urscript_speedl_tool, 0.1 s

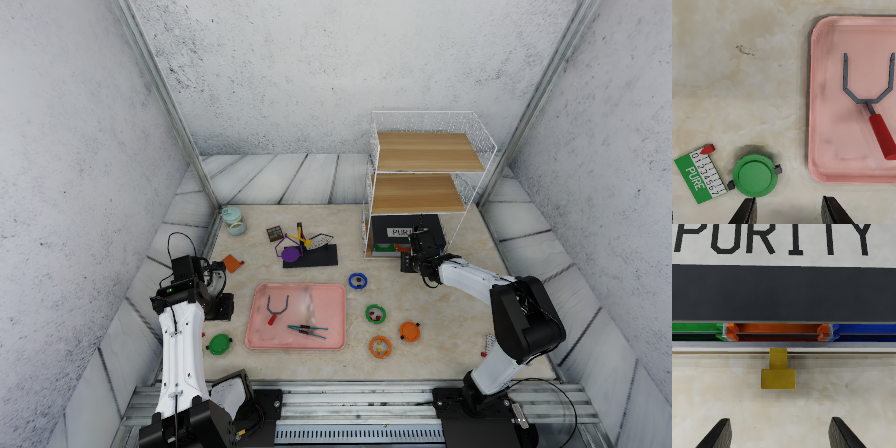R 260 814 546, 2 78 62, 100 0 -3, 57. L -312 733 331, -1 95 32, 100 0 1, 36. Camera 890, 0 75 66, 100 0 0

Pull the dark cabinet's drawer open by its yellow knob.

speedl(in_tool([-0.003, -0.002, 0.033, 0.00, 0.00, 0.00]), a=5) # right
rq_move(102) # right
speedl(in_tool([0.000, 0.000, 0.000, 0.00, 0.00, 0.00]), a=5) # left
rq_move(156) # left
